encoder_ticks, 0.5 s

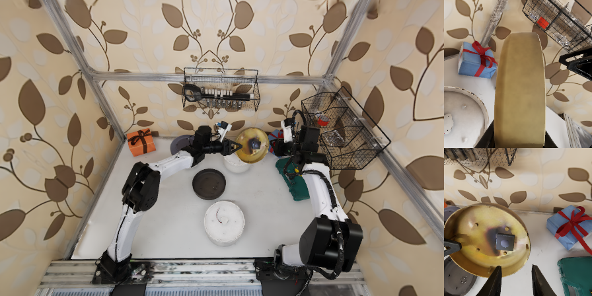R joints -11 81 73 -26 -26 -4, 422 -310 292, 82 29 -50, 23 -96 -18, 33. L joints -35 133 108 12 41 -26, 462 -156 228, 22 -96 -17, -78 -28 56, 35. Camera -117 -52 863, 66 -3 -75, -3 -100 2
1926,2965,2880,1754,1758,1997,33,1646,3558,3273,2186,2512,1757,35

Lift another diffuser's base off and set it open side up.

1922,2979,2881,1763,1787,1990,33,1648,3526,3281,2190,2524,1755,20
